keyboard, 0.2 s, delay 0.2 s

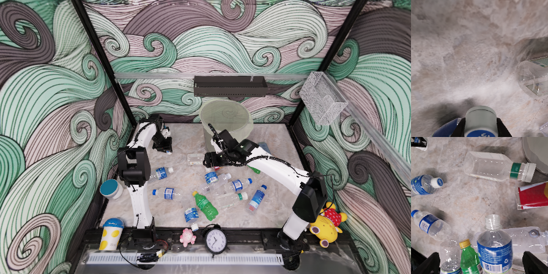R 33 695 426, -45 85 28, 88 37 30, 83. L -211 785 558, 25 97 5, 97 -25 -6, 29. Camera 890, 0 76 65, 100 0 0

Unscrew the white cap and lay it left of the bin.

R> a5 f6 s3 k1 q1 l6 L> d1 f25 w1 e1 j1 x29
